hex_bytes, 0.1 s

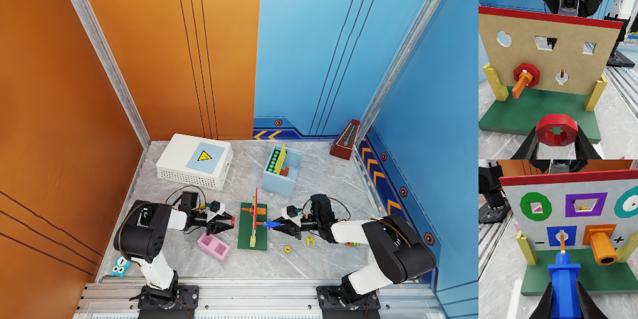R 139 811 351, -95 31 7, 8 2 100, 24. L -37 818 366, 98 21 -3, -1 -9 -100, 37. Camera 900, 0 77 64, 100 0 0

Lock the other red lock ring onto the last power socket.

800800800800800800FF98058007FE800800800FFF
